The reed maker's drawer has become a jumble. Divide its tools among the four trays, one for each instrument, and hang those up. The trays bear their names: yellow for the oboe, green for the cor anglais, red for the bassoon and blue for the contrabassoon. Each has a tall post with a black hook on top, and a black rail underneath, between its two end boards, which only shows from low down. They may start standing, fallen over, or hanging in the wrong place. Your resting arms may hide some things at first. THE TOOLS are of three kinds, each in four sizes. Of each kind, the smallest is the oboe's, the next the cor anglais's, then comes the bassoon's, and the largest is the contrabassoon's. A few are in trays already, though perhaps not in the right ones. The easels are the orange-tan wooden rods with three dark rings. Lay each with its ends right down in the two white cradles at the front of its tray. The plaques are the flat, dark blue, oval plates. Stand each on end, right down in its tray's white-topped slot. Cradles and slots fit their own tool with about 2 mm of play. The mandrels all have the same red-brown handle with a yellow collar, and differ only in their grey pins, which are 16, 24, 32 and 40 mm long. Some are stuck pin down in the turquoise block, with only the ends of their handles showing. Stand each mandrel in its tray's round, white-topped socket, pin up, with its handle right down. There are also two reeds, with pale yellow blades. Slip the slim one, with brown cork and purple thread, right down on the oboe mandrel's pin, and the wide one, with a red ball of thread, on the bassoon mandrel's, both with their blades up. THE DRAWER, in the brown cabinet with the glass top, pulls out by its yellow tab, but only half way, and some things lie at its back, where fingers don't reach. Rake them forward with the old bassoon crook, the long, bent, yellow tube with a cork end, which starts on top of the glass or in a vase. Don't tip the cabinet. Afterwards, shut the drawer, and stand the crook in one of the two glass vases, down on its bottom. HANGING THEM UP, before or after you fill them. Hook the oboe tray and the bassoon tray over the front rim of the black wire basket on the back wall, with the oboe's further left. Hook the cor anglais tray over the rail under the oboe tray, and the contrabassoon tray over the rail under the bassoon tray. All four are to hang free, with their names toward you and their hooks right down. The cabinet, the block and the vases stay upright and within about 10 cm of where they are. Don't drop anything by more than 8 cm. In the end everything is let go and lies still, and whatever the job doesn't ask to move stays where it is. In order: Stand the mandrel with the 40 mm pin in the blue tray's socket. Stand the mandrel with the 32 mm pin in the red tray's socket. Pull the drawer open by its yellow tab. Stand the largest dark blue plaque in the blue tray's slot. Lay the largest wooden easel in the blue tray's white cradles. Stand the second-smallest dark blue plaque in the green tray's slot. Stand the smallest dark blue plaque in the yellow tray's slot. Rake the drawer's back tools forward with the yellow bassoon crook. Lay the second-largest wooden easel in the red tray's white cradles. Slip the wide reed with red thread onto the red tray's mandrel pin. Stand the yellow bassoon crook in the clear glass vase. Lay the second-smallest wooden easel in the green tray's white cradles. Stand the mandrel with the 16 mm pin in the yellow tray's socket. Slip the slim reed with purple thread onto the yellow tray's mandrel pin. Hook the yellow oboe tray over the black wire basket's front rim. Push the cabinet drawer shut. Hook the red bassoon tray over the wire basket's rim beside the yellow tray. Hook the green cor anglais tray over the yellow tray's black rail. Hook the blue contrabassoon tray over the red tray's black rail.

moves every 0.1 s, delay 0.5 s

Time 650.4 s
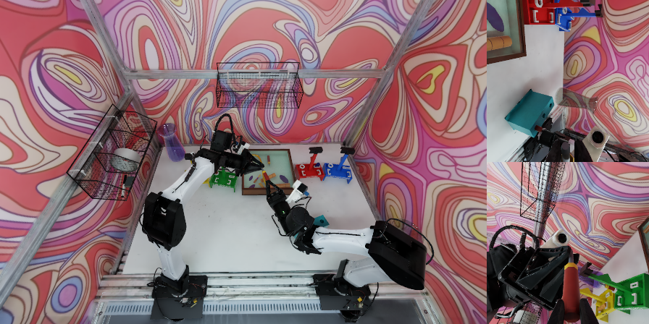C550 R522659360462489592529593523013 L517658373591541508541409506005

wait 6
R499500500500499500514
R499500500500499500514
R500500500500500500509
R502501501
R503501502
R502501502
R506502493
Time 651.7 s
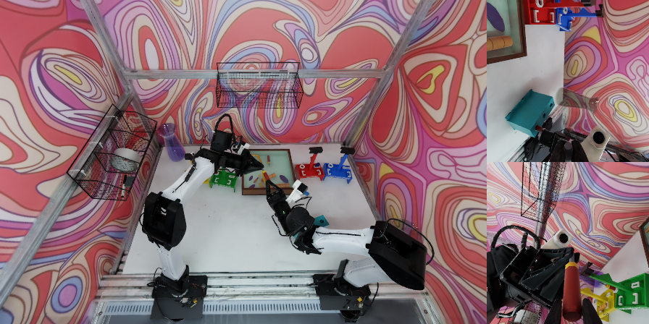C550 R521659359460489591528593524026 L517658373591541508540409506005

R508503487
R510503482
R508498488
R508497491
R508498493
R508499492
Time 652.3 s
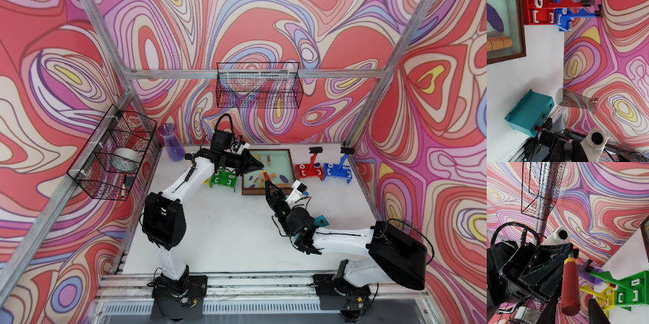C550 R522660357459490591529593523026 L517658373591541508540409505005

R508498492
R507498492
R507498492
R507498493
R506496496
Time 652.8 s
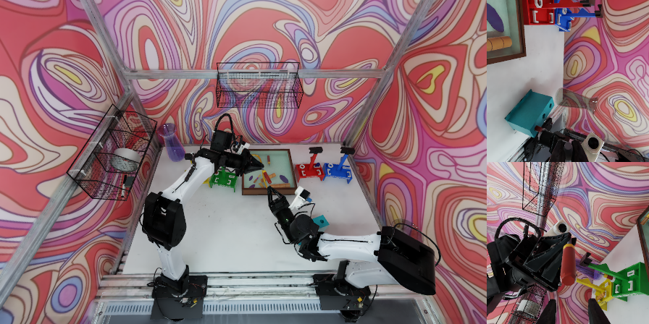C550 R524661352459490591528593523026 L517658373591541508540409505005

R505496499
R504496500
R503496500
R503496500
R503496500
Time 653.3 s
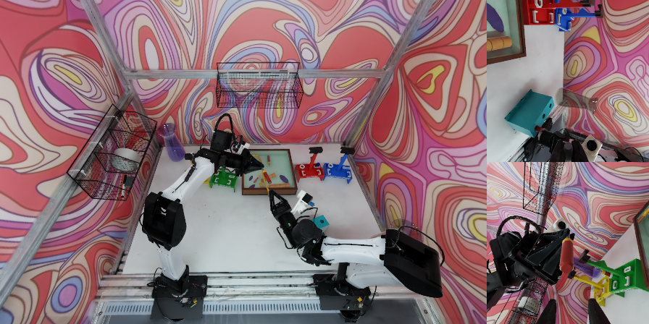C550 R525661349459490591529593523026 L517658373591541508540409505005

R502496500
R502497500
R501498500
hold
hold
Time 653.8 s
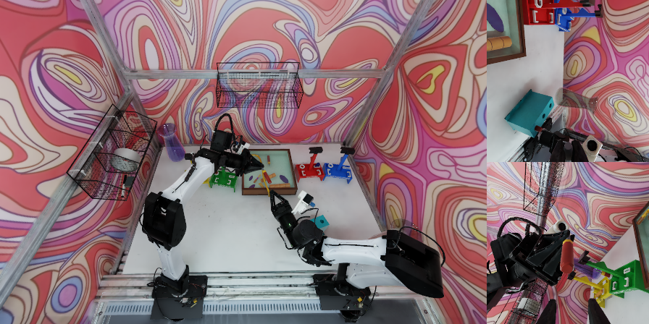C550 R525661349460490591529593523026 L517658373591541508540409505005

hold
hold
R502496491500493495500 L502501495505505501496
R505492481500487491500 L505501490510511503496
R507491477500482487500 L506502486514516504496
